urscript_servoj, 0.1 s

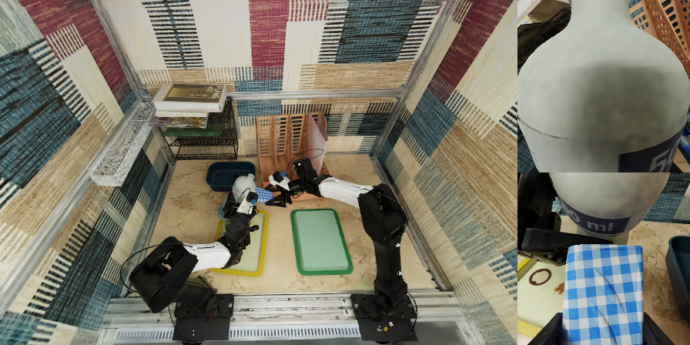R joints 31 119 85 -7 -62 -38, 354 82 159, -16 94 -30, 99 16 0, 59. L joints -40 76 18 58 -46 31, 333 192 193, 99 12 -2, 9 -85 -52, 66. Camera -160 91 882, 66 3 -75, 1 -100 -3
servoj([0.5484, 2.0703, 1.4916, -0.1213, -1.0840, -0.6586]) # right
rq_move(90) # right
servoj([-0.6901, 1.3178, 0.3164, 1.0062, -0.8068, 0.5461]) # left
rq_move(71) # left

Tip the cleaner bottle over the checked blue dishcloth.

rq_move(203) # right
servoj([-0.6981, 1.2188, 0.3639, 0.9127, -0.8239, 0.8151]) # left
rq_move(183) # left
